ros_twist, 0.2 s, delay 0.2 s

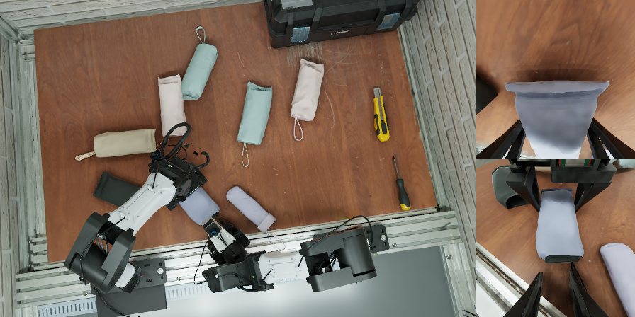R 86 56 25, 67 39 -63, 52 -85 2, 39. L 210 128 20, -1 -1 -100, 52 -85 1, 77. Camera 67 4 1193, 17 -3 -98, -15 -99 1

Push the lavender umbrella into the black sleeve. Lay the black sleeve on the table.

right_twist: {linear: {x: -0.024, y: -0.132, z: 0.020}, angular: {x: 0.04, y: -0.01, z: 0.13}}
right_gripper: {position: 0.070}
left_twist: {linear: {x: 0.010, y: 0.051, z: 0.120}, angular: {x: -0.07, y: -0.05, z: 0.13}}
left_gripper: {position: 0.078}
